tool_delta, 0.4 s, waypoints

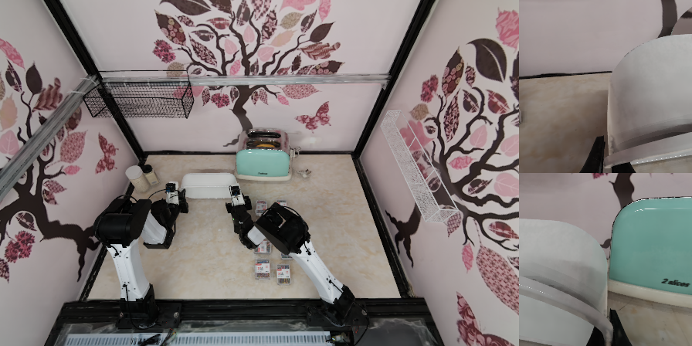R -102 813 582, -14 2 99, 99 -6 15, 5. L -340 818 578, 12 17 98, 99 3 -13, 5. Camera 899, -1 77 64, 100 1 0

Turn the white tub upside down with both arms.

R503500501500501501521 L502500501500501501495
